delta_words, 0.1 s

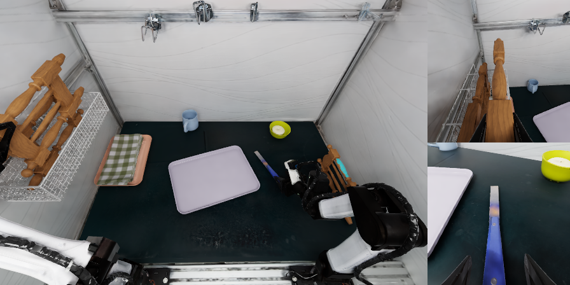R 306 752 433, -38 46 80, 90 0 43, 58. L -414 267 259, -1 16 99, 100 6 0, 26. Camera 795, 0 77 64, 100 0 0

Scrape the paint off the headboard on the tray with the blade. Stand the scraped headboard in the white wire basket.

R right 6 up 42 near 6 tipnear 2 open 1 L left 2 down 19 away 2 tipnear 1 tipright 1 close 10
